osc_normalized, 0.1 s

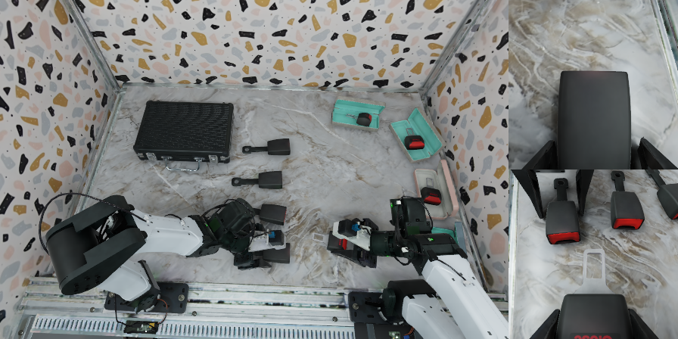R 141 -170 81, 19 73 -66, 98 -19 7, 51. L 122 5 14, -4 -71 -71, -100 1 5, 65. Camera -94 32 823, 51 2 -86, 5 -100 0

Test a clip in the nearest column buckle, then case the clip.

[0.036, -0.029, 0.000, -0.033, 0.006, -0.099, 0.78, 0.000, 0.052, 0.071, 0.000, -0.004, 0.003, -0.48]
